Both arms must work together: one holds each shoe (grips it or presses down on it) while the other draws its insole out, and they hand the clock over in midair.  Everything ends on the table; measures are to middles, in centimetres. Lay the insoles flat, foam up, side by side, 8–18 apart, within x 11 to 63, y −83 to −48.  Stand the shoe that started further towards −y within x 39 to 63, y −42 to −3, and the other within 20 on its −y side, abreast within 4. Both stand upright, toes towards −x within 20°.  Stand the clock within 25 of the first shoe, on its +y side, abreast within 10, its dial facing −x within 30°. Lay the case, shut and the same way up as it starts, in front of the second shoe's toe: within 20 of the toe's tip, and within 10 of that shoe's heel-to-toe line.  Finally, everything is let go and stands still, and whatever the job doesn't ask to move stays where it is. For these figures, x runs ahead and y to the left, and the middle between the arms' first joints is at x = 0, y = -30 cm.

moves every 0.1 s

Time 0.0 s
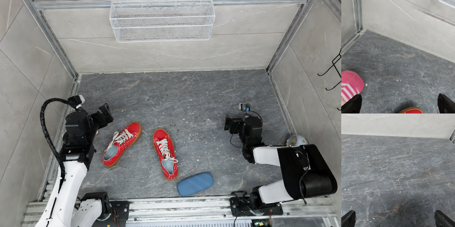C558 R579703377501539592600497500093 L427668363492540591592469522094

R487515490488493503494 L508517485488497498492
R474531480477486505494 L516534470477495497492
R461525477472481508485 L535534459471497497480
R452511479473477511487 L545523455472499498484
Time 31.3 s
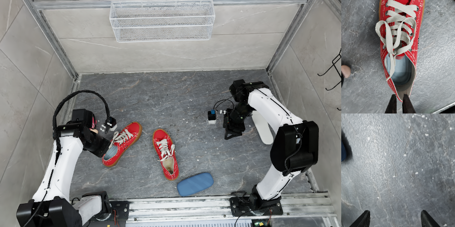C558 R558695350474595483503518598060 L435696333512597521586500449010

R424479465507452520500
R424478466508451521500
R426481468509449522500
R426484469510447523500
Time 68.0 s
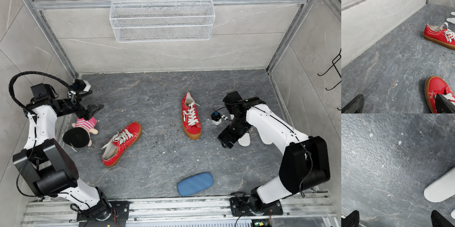C558 R564701343500600499569500573086 L425670377565545562566508425088

R446483446503457509500
R445480448505457511500
R444481450507455513506
R442484451507453514506
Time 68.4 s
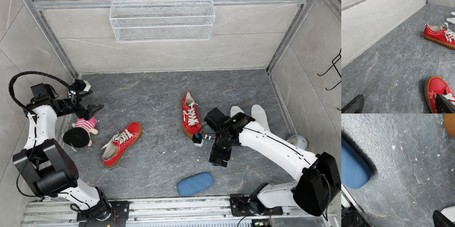C558 R547697324493600501527501596091 L425670377565545562566508425088

R446494451506453513500
R449502453505453512500
R462510459502460509500
R472512466501467507500
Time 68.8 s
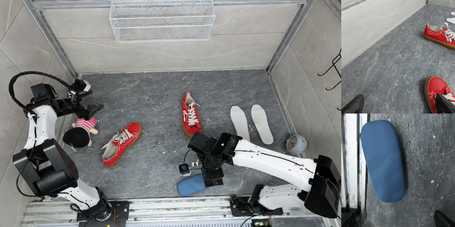C558 R534699307488599498479500598092 L425670377565544562566508425088

R482507481500480506500
R487502492500489505500
R490498499500495505500
R492496500500497505500
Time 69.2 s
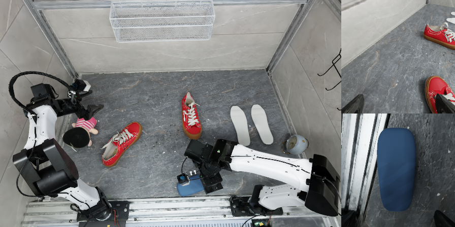C558 R533702304488599496469500595092 L425670377565544562566508425088

R493496500500498505500
R493496500500498505500
R494496499500498505500
R495496500500499504500
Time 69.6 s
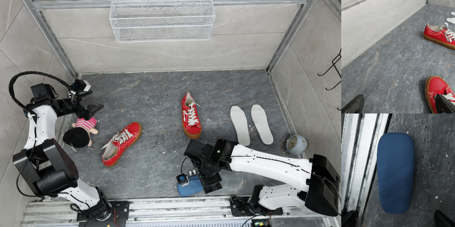C558 R531701303485599496467499594092 L425670377565544562566508425088

R497497500
R499497500
R500498500
hold
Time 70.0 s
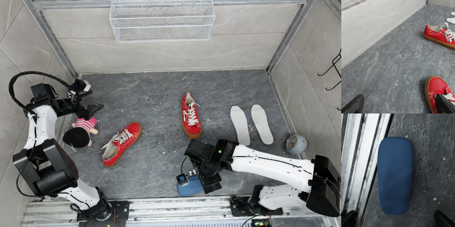C558 R531700303483598496466498594092 L425670377565544562566508425088

hold
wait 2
R495505501501502501500
R488510503502503504500
R487518501502503504500
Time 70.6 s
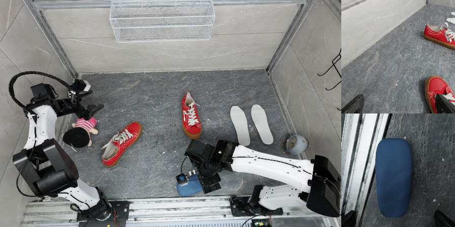C558 R530702304481598497467497594092 L425670377565544562566508425088

R486524499502504503500
R487528498501503502500
R488530500501503501500
R490522502501503501500
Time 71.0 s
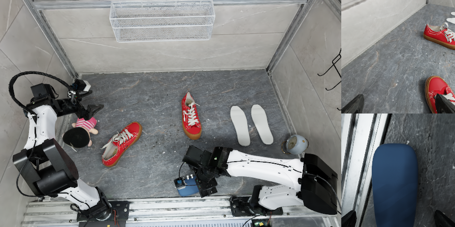C558 R528710302480598497469497595092 L425670377565544562566508425088

R491519502
R493517502501502500500
R495518501
R497516500
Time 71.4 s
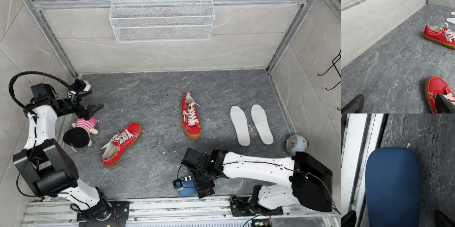C558 R527715302480598497469497595092 L425670377565544562566508425088

R498514500500501498500
R499512500
R501513499500501497500
R502513498500501497500
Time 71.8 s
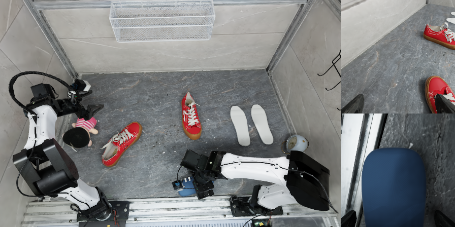C558 R527718301480598496469497595092 L425670377565544562566508425088

R502511499500501497500
R501510500500501497500
R501509500500501497500
R501508500500501497495
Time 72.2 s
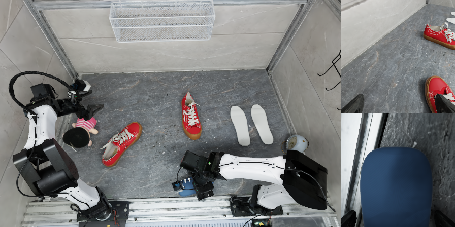C558 R527720301481598496469498595091 L425670377565544562566508425088

R502507500500501497495
R502505500500501498490
R502505500500501498490
R502505500500501498490
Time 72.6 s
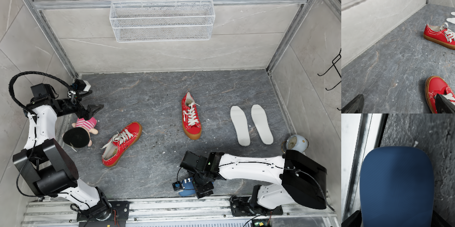C558 R527720301482598496469498595078 L425670377565544562566508425088

R501504500500501498490
R501504500500501498490
R501503500500501498490
R501502500500501499490
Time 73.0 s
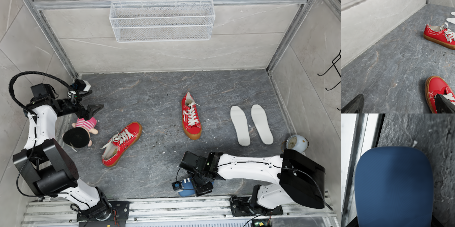C558 R527721301482598496469498595067 L425670377565544562566508425088

R501501499500500499490
R502501499500500499495
R502501499500500499495
R501501499500500499495
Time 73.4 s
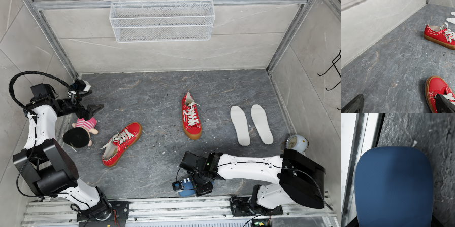C558 R527721301482598496470498595067 L425670377565544562566508425088

R502501499500500499505
R502501499
R502501499
R502501499
R502501499
R502501499
R502501499
R509494495498500495500
R516488492497499492500
R516475496497499494500
R515463501499499498500
R517458513501500503500
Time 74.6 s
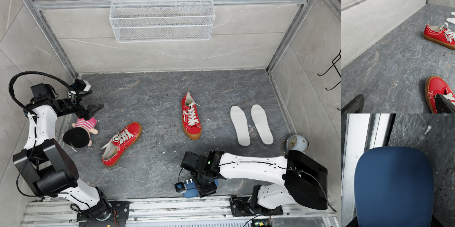C558 R532716300489599494470503595067 L425670377565544562566508425088

R521459522502502506500
R520470519501501504500
R523480518501501503500
R525485519501501503500
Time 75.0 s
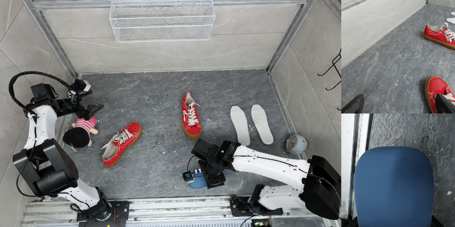C558 R539710307486599496476500597067 L425670377565544562566508425088

R528486524502503505500
R531489527503505505500
R531495525503505505500
R530498525504505504500
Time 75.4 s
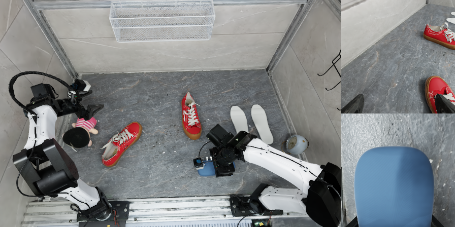C558 R549708317484599501488497599067 L425670377565544562566508425088

R529505524504505504500
R524509523505504504500
R518509519504503504500
R509511513503500504500
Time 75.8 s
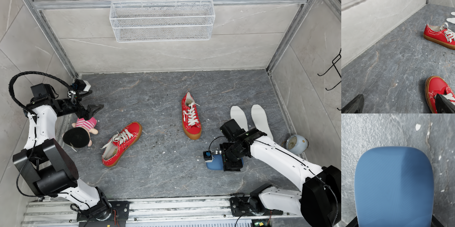C558 R559712323484599503498496600067 L425670377565544562566508425088

R504513508502499504500
R501514503501498503500
R501511503501499503500
R499508503501499503500
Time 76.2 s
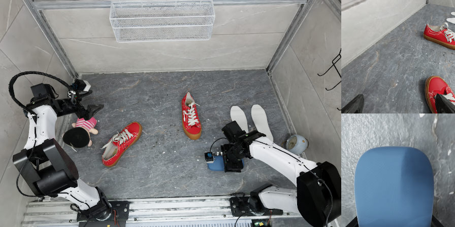C558 R561717323484599503498497600067 L425670377565544562566508425088

R498506503501499503500
R498506501500498503500
R498505500500498503500
R498503500500498503500
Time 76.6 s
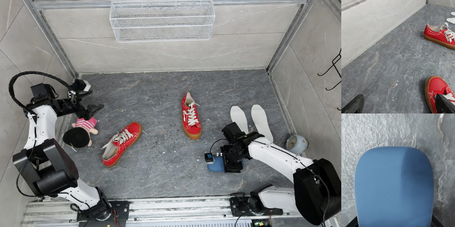C558 R561720323484599502498498600067 L425670377565544562566508425088

R498502500
R498502500500499502500
hold
hold
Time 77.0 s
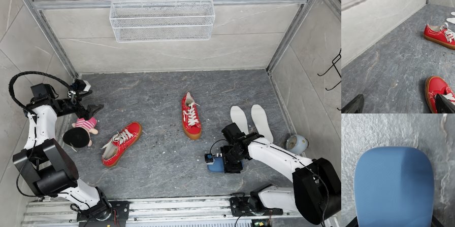C558 R561721323484599502498498600067 L425670377565544562566508425088

R499500500500499502521
R499500500500499502521
R499500500500499502513
hold
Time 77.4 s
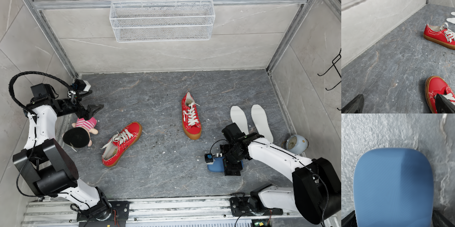C558 R561721323483599502498498600087 L425670377565544562566508425088

hold
hold
hold
hold
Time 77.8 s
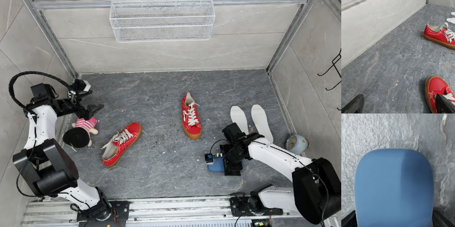C558 R561721323482598502497498600087 L425670377565544562566508425088

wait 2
R505491491496500498500 L506499502499502498500
R510482482492500497500 L511498503498505495500
R507467488494499498500 L514498507498506495500
R500454499499499500500 L516501510497507494500
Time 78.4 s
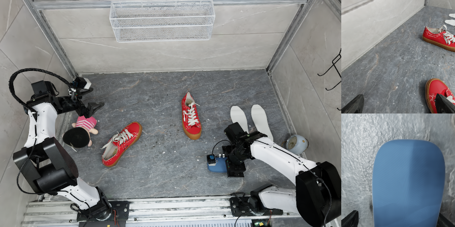C558 R563716321484599497497502600087 L426669379567544560564508423088

R480446511505494504496 L512504506497506495500
R465445514508490506500 L508504502498504496500
R442451514509483509491 L505503499498503497500
R426457514510481512494 L504502498499502497500
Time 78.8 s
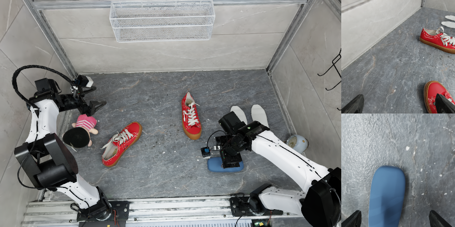C558 R550700326476597505483491598079 L428669381569543558562505422088

R417472511507481512492 L504502499499502497500
R413482510506482513495 L504503499499502498500
R412490510507484513492 L503503499
R410492510508485514495 L503503499
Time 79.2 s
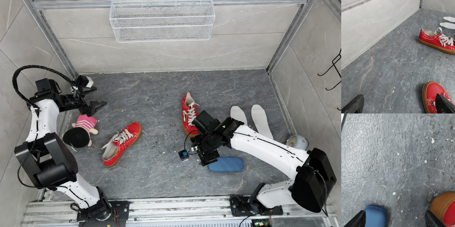C558 R525697325467594501461486591069 L428669380571543556561504421088

R409490510509486514493 L502501500
R407487510510487514495
R405482510512488515493
R404479509513488516495
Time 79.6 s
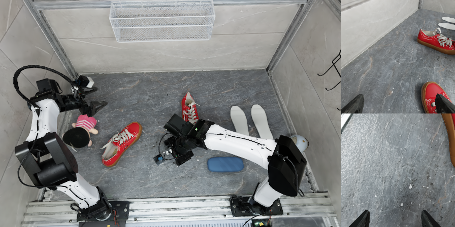C558 R499697325457590500448475582060 L429670380571542556561503420088

R403480509514487517494
R403482510515487517500
R408494510514487515500
R412503509513488514500
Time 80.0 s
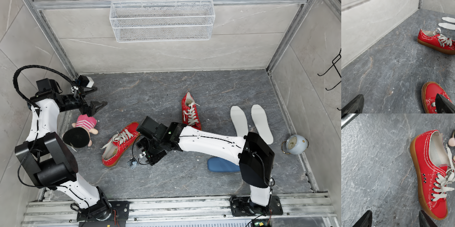C558 R471696325445584501441460570056 L429669380571542556561503420088

R429511507510490511500
R442514506508492508500
R462505505506495506500
R474495504505498506500
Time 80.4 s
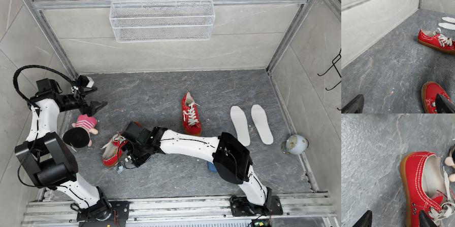C558 R457704325442582500437455563056 L429669380571542556561503420088

R484489503504499506500
R486487502503500506500
R486488502503500505500
R487488502503500505500
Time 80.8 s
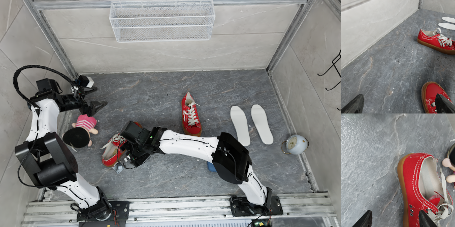C558 R456702326441581501437453562056 L429669380571542556560503420088

R489490502503500505500
R493495501502500503500
R497500501
hold
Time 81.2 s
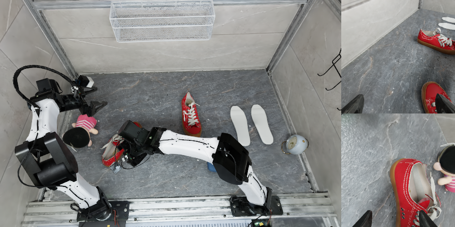C558 R453700326438578502439450561056 L429669380571542556560503420088

R500501502
R500502501
hold
R501502500
R501502500
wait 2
R496504501500502500500
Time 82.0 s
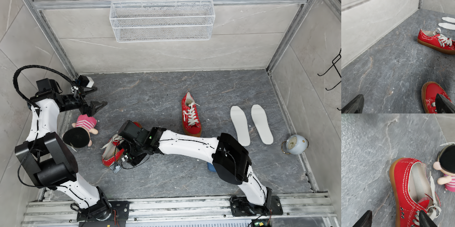C558 R453700326438578503439449561056 L429669380571542556560503420088

R491507503500504500500
R485512503500504501500
R482516502500504501500
R481518501500503501500
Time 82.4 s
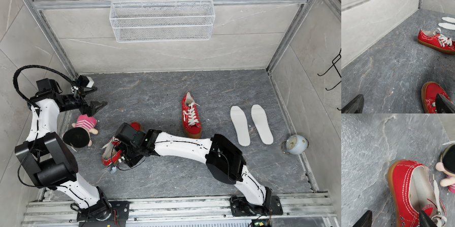C558 R449705326438579504440450562056 L429669380571542556560503420088

R481519502
R481518502
R482518503
R484515502
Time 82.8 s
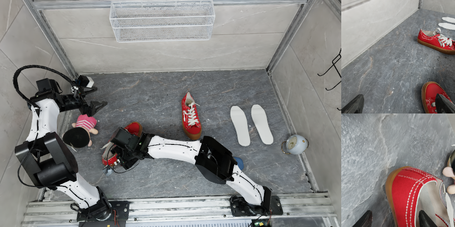C558 R444713327439579505441450563056 L429669380571542556560503420088

R486512502
R490506501500501501490
R493503501500501501490
R496504501499501501479
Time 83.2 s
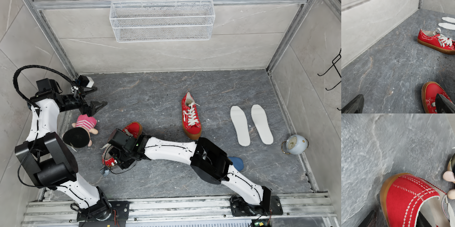C558 R440715327437578506442448562042 L429669380571542556560503420088

R498507501499501501483
R500512500499501500477
R502517499498501498486
R504520499498501497492
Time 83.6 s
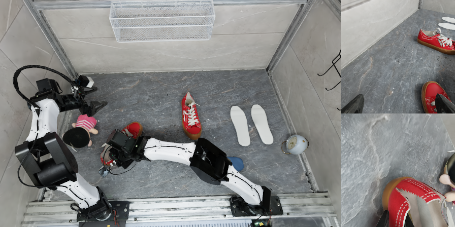C558 R439714327435576506442447562017 L429669380571542556560503420088

R505520500498501497500
R506523500498501497493
R507526500498502496493
R508527499498501496500
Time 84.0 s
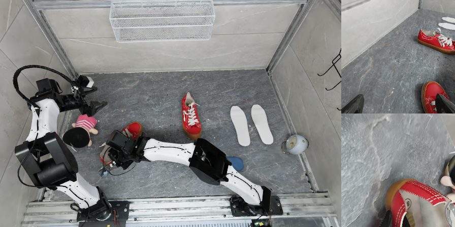C558 R438715326435576505442446562010 L429669380571542556560503420088

R508525500498502496489
R508525500498502496489
R507521501498501497500
R508521500498501496500
